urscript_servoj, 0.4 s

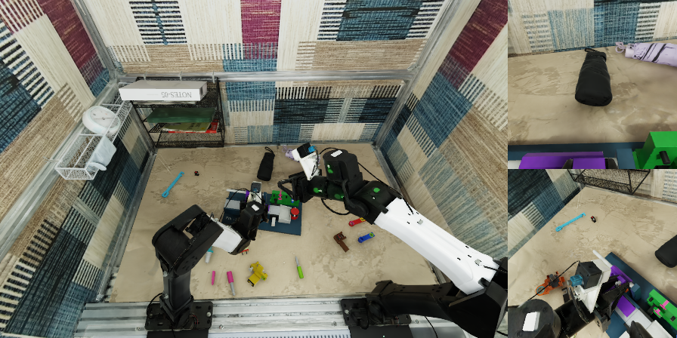R joints 37 73 71 -27 -14 14, 297 -32 304, 53 70 -48, 63 -70 -33, 52. L joints -45 107 39 51 -31 -9, 385 51 95, 94 -20 -28, -21 -98 0, 18. Camera -109 69 863, 63 0 -78, -2 -100 -1
servoj([0.6452, 1.2776, 1.2333, -0.4650, -0.2407, 0.2389]) # right
rq_move(106) # right
servoj([-0.7813, 1.8746, 0.6742, 0.8916, -0.5353, -0.1614]) # left
rq_move(203) # left

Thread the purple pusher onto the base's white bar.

rq_move(104) # right
servoj([-0.7951, 1.8956, 0.6892, 0.9150, -0.5677, -0.1619]) # left
rq_move(210) # left
